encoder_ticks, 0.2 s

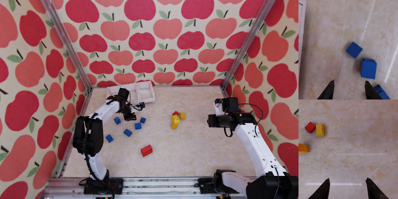R joints -2 67 61 -54 -1 0, 286 -308 186, 49 0 -87, -2 -100 -1, 59. L joints -13 106 80 -45 17 58, 393 159 97, 23 -36 -90, -95 -29 -13, 49. Camera -126 43 883, 64 2 -77, 0 -100 -2
2029,2810,2737,1432,2037,2047,59,1898,3254,2958,1536,2242,2708,49

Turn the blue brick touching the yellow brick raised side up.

2029,2810,2737,1432,2037,2047,60,1808,3358,3113,1298,2086,2698,48
